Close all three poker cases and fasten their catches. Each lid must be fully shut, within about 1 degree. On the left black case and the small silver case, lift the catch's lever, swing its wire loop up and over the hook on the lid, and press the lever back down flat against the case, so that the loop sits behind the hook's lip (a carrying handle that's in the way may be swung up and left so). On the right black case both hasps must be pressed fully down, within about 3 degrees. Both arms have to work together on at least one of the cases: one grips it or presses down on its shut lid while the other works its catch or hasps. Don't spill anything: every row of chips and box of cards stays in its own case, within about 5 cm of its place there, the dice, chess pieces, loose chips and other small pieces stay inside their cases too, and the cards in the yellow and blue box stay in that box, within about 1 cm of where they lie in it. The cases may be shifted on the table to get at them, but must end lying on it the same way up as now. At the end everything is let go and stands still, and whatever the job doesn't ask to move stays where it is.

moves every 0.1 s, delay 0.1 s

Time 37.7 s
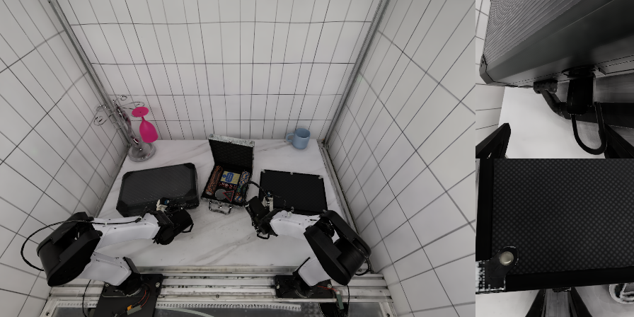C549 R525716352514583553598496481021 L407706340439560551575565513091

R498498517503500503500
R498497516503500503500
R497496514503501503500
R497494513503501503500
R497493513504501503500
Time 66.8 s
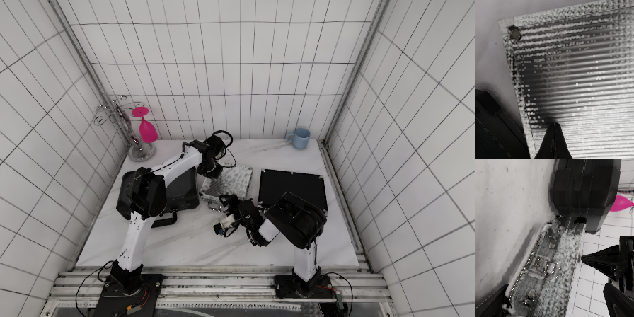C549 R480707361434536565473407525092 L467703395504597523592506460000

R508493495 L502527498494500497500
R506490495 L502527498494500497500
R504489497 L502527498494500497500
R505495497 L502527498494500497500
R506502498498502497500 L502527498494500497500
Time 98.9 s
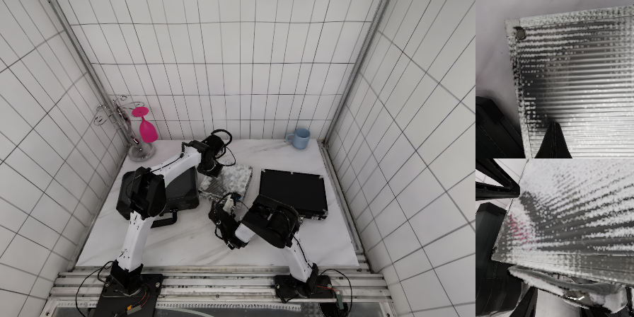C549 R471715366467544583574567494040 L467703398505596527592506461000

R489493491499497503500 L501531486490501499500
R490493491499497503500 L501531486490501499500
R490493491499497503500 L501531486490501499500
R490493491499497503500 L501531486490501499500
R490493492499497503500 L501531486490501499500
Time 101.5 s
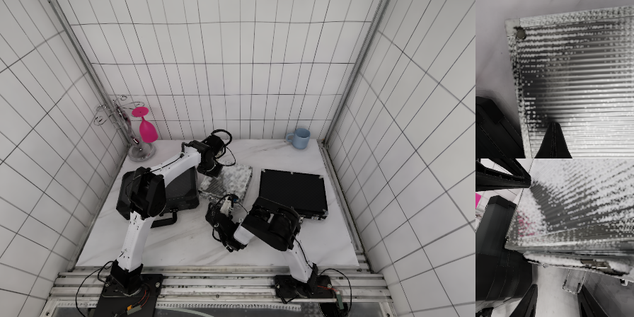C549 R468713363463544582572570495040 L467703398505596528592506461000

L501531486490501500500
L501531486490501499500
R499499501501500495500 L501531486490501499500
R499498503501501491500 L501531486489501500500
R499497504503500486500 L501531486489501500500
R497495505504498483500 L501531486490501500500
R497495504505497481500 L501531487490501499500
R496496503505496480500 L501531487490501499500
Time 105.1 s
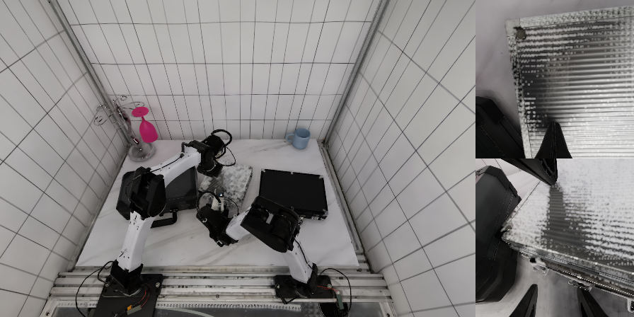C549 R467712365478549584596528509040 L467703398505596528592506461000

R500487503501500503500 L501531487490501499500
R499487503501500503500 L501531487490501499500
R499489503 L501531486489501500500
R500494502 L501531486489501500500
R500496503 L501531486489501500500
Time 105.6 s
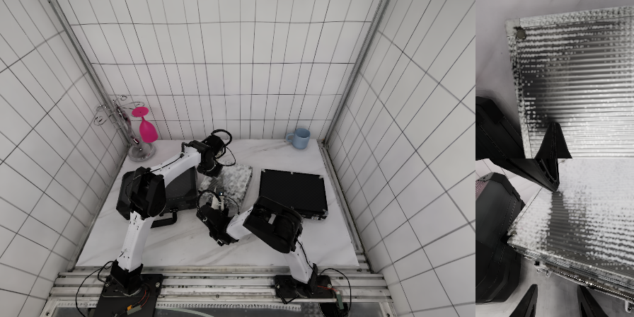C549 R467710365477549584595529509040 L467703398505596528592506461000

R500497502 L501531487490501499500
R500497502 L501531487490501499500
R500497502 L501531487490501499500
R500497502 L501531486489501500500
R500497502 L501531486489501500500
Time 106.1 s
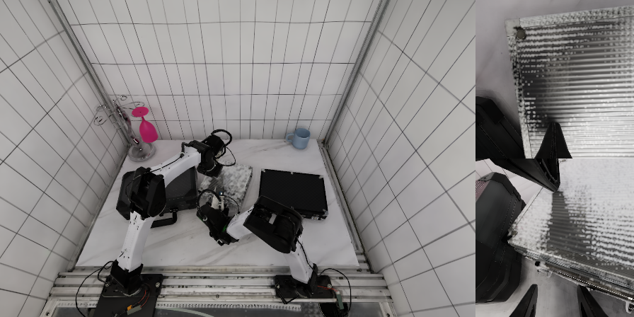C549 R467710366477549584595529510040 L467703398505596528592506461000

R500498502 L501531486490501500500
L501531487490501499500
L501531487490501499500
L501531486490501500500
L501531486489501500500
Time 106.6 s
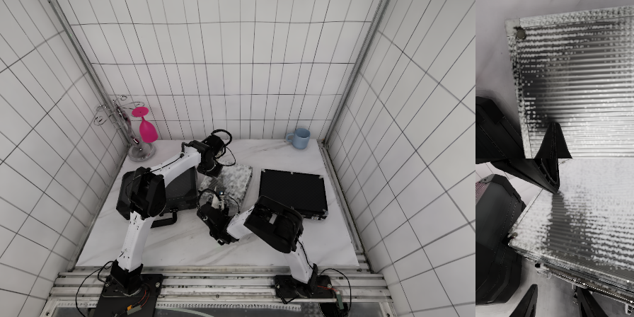C549 R467710366477549584595529509040 L467703398505596528592506461000

R499501496 L501531486489501500500
R499502492 L500531487490501500500
R498505488 L501531487490501499500
R499509484 L501531487490501499500
R500512482 L501531486490501500500
R502514484 L501531486490501500500
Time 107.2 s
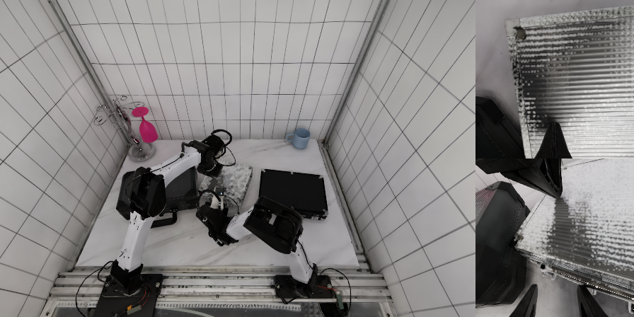C549 R466708365476546586594532509040 L467703398505596528592506461000

R505519487497499497500 L501531486490501499500
R506522489497499496500 L500531487490501500500
R505525489497499496500 L500531486490501500500
R505528490496499496500 L501531486490501500500
R505531489496499495500 L501531486490501500500
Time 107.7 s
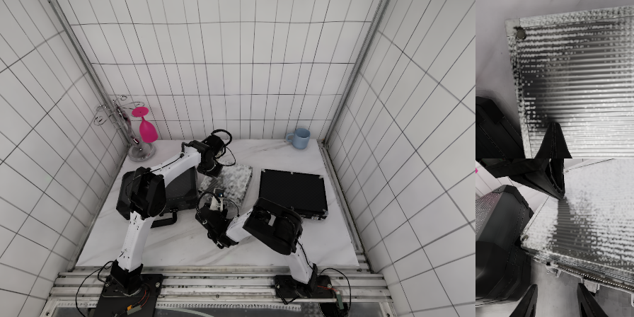C549 R465707364476543587594534510040 L467703398505596528592506461000

R506532489495499494500 L500531486490501500500
R507530488495499494500 L500531487489501500500
R506527488495499494500 L500531487490501499500
R506527488495498494500 L500531486490501499500
R506527488495498494500 L501531486490501500500
R506527488495498494500 L501531486489501500500
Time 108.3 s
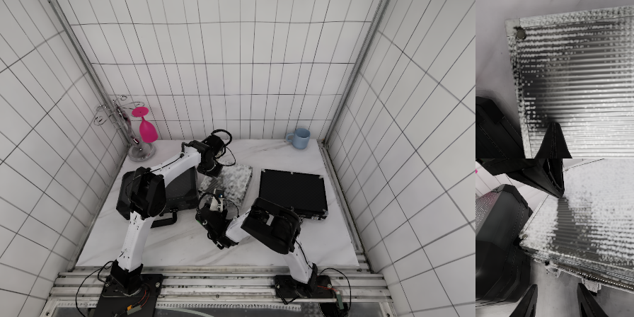C549 R465708364476543587593534509040 L467703398505596528592506461000

R505524489496498494500 L501531486489501500500
R502516492497499496500 L500531486489501500500
R501507496 L501531487490501499500
R501503499 L501531487490501499500
R501501500 L501531487490501499500
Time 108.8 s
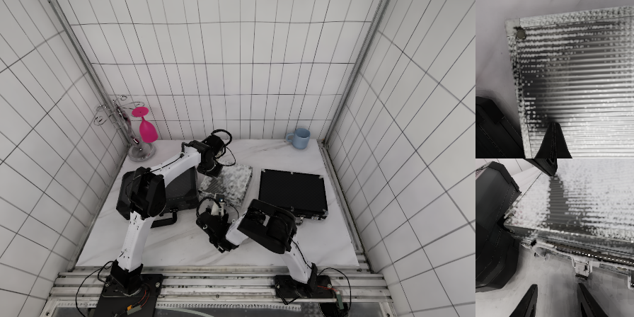C549 R466714362477547585595530509040 L467703398505596528592506461000

L501531486489501500500
L501531486489501500500
L501531486490501500500
L501531487490501499500
R499499501 L501531487490501499500
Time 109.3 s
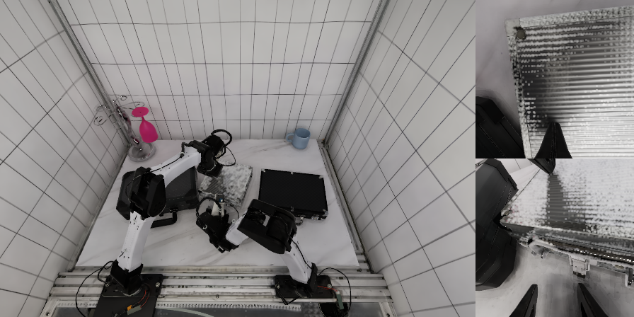C549 R467715361478548585595529509040 L467703398505596528592506461000

R499498501 L501531486490501500500
R498501505 L501531486489501500500
R498504509500501501500 L501531486489501499500
R498504508 L500531487490501500500
R498502510 L501531487490501499500
R499498512 L501531486490501500500
R499498512 L501531486490501500500
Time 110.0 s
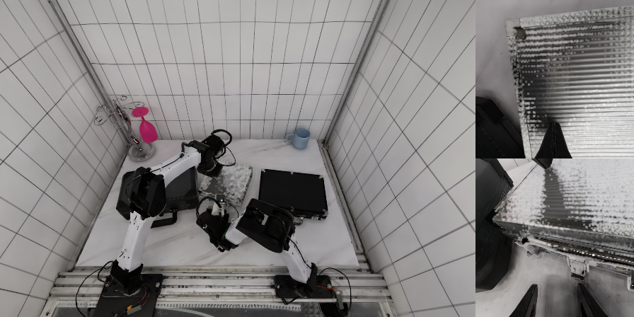C549 R467717363478549585595529508040 L467703398505596528592506461000

R499498512 L501531486490501500500
R498498512 L500531487490501500500
R498498512 L500531486489501500500
R499498511 L500531486489501500500
R499498509 L501531486490501499500
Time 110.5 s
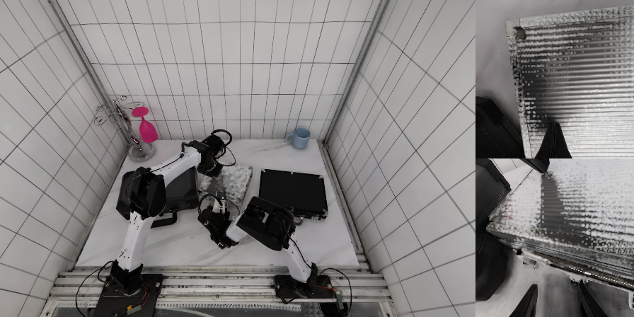C549 R468717365478549584595530508040 L467703398505596528592506461000

R499499507 L501531487490501499500
R499498507 L501531486490501500500
R499498507 L501531486490501500500
R499498507 L501531486490501500500
R499499505 L500531486489501500500
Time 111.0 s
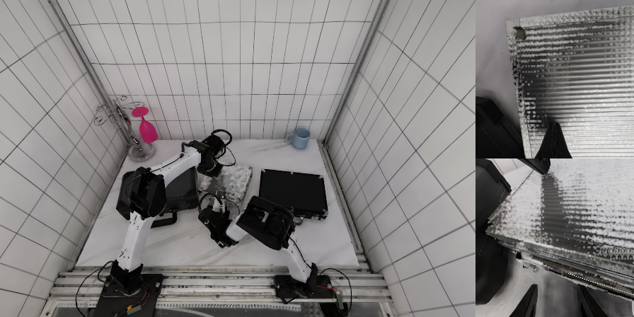C549 R467717366477549584595530508040 L467703398505596528592506461000

R500499503 L500531486489501500500
R500498503 L500531486489501500500
R500499503 L501531487490501499500
R500499503 L501531487490501499500
R500497495 L501531486490501499500
R499496488501500499500 L501531486489501500500
R503494482500503504500 L501531486489501500500
R507493477498506509500 L501531486489501500500
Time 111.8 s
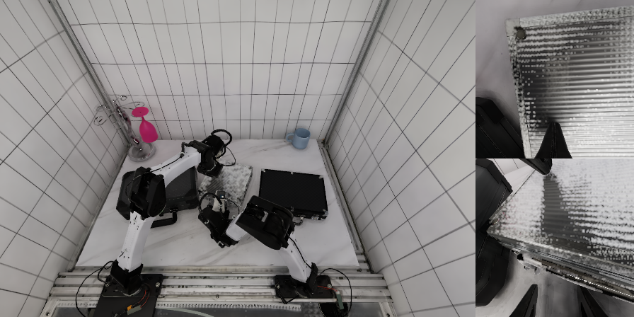C549 R467717366477548585595530509040 L467703398506596528592506461000

R511492474497509513500 L501531486490501499500
R513491474496509515500 L501531487490501499500
R513490478496509515500 L501531486490501500500
R511491484497507511500 L501531486489501500500
R509491486498507509500 L501531486489501500500
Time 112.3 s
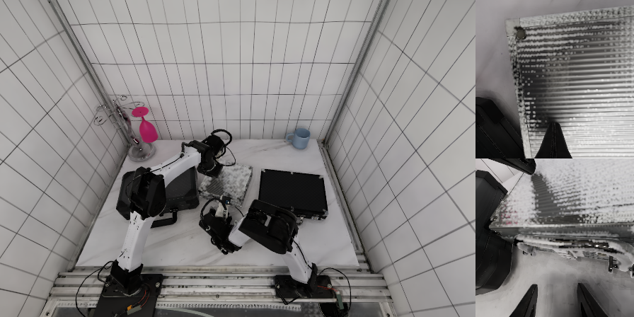C549 R470716360477548585590543500040 L467703398506596528592506461000

R509491486498506509500 L500531486489501500500
R510492484498506508500 L501531486490501499500
R511491484498506509500 L501531487490501499500
R510491485498506509500 L501531486490501500500
R509492486498505507500 L501531486489501500500
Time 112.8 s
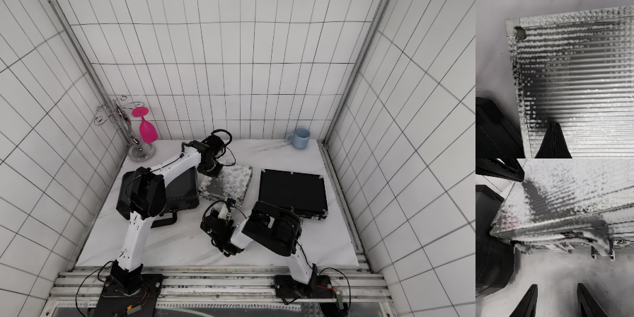C549 R471715358477548585584553493040 L467703398506596528592506461000

R507493488499504504500 L501531486489501500500
R506494490 L500531486489501500500
R506495491 L501531486490501499500
R506495491 L501531487490501499500
R506494491 L501531486490501499500
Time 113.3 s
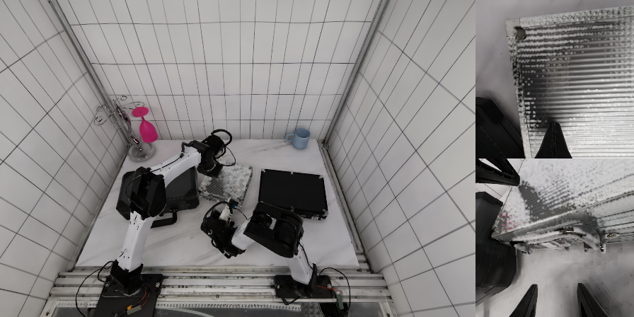C549 R472714357477548585581557489040 L467703398506596528592506461000

R505495493 L501531486489501500500
R503497496 L501531486489501500500
R503500499 L501531486489501500500
R502502499 L501531486490501499500
L501531487490501499500
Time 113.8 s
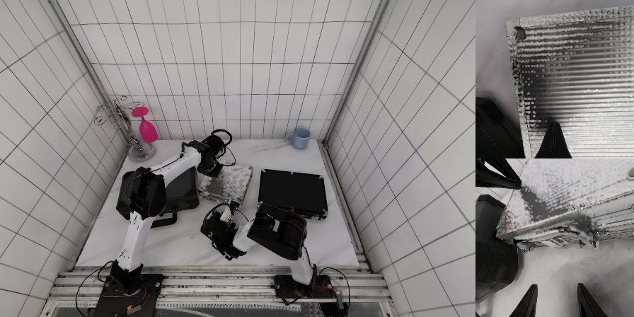C549 R474712355478548585581557489040 L467703398505596528592506461000

L501531486490501500500
L501531486489501500500
L501531486489501500500
R500495497500499500510 L500520486489501500500
R501491493500499500510 L501509486490501499500
R502487491500499500516 L500499487490501499514
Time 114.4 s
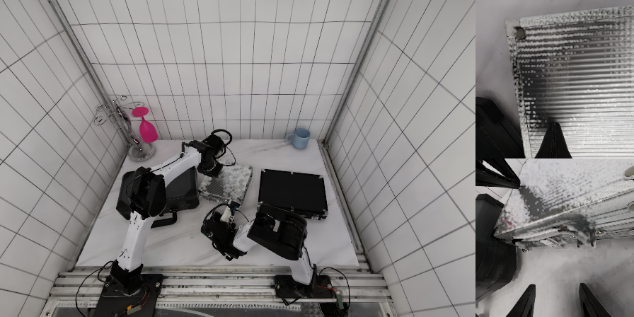C549 R474712354478548585582557489047 L467703398505596527592506461000

R502486490500500500511 L499489486491501499507
R504488491500500500517 L496481486493501499518
R505490490500500499512 L493473488496500498512
R507491490499500498517 L489468490498500497533
R506490490499501498511 L487461492500500496525
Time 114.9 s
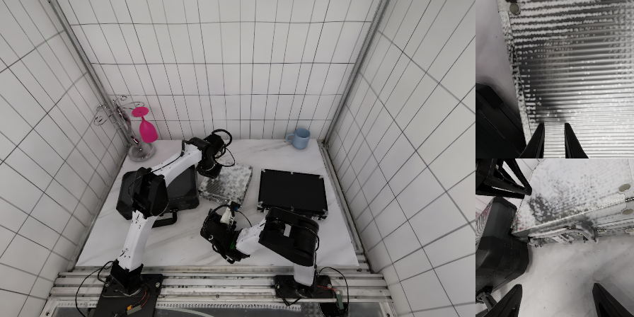C549 R474706350476547585581558491073 L466701393502598518592505460026

R505490491499501499516 L486454495502500495537
R506493492499501498511 L487450497504500495525
R505495494500501498506 L489452498505500494513
R505498497 L494461498504500494500
R503500498 L494466498503500495524
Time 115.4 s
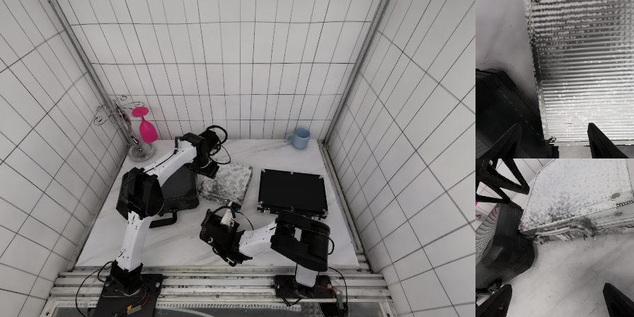C549 R475702347476547585581558491092 L461694391502599516592505461068

R503501500 L495469499503500495524
R502501500 L495469499504500495512
L495468500504500495500
L495466500505500494500
L495466500505500494500
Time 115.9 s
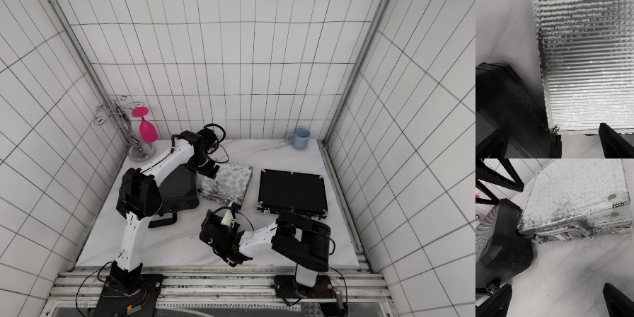C549 R475702346477547585582557490092 L459692390501599515592505460091

L496467500505500494500
L497470500504500495500
L499474501504500495500
L499476502504500495500
L500477502504500495500
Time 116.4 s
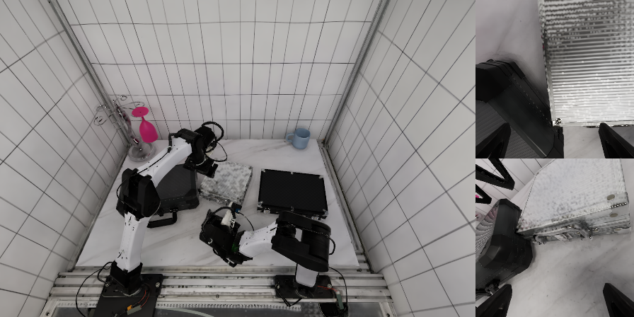C549 R476702346477547585582557490092 L458689390501599515592505460091

L500478502504500495500
L500478502504500495500
L500483502504500496500
L501490501502500497500
hold
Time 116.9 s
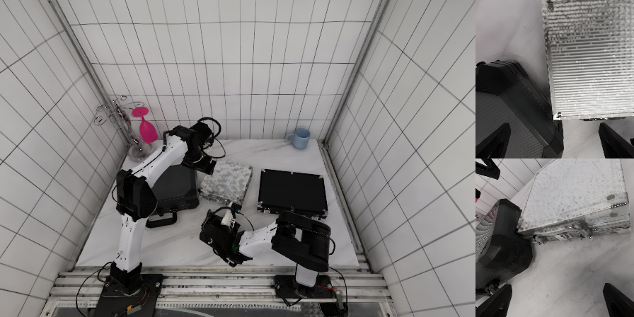C549 R476702346477547585582557490092 L457682390505598518592502461091

L502505501
L501506501
L500506501
L500506501
L500506501
L500506501
L500506501
L500506501
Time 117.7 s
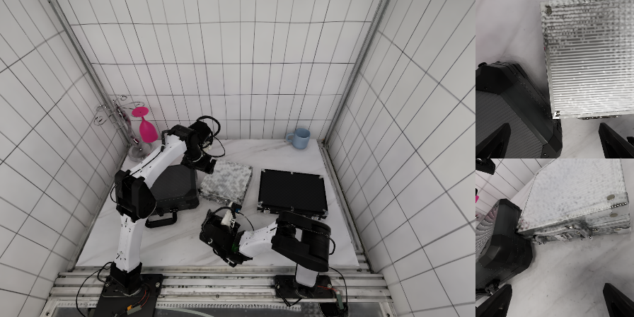C549 R476702346477547585582557490092 L458681390507598519592501461091

L500506500
L500506500
L499505500
L499504499
L499502499
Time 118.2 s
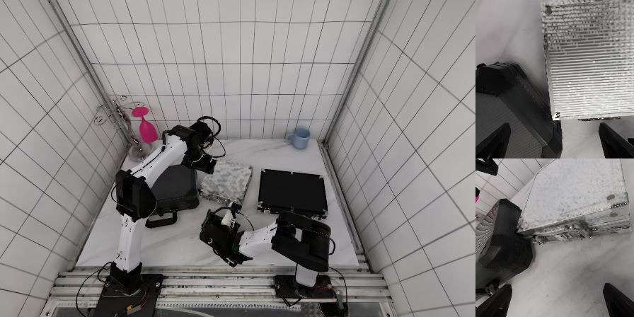C549 R476702346477547585582557490092 L458683390507598519592501461091

hold
hold
hold
hold
hold
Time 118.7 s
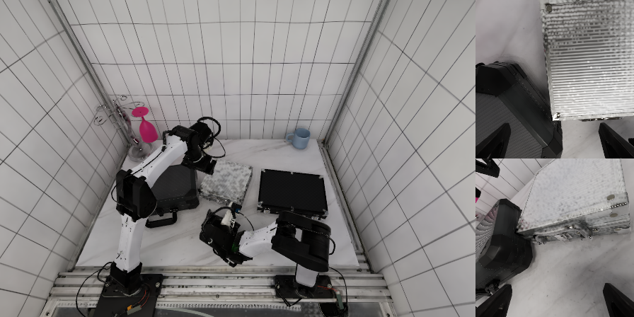C549 R476702346477547585582557490092 L458683390506598518592501461091

hold
hold
hold
hold
hold
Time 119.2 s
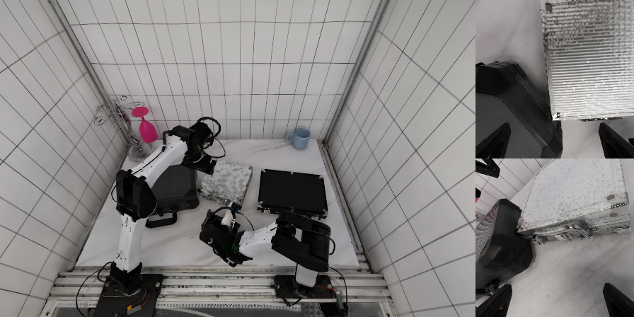C549 R476702346477547585582557490092 L458683390506598518592501461091

hold
hold
hold
hold
hold
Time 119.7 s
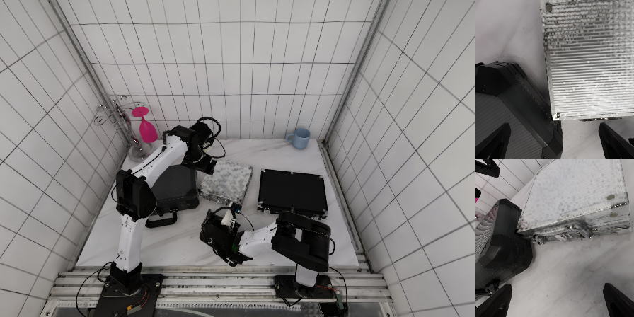C549 R476702346477547585582557490092 L458683390506598518592501461091

done
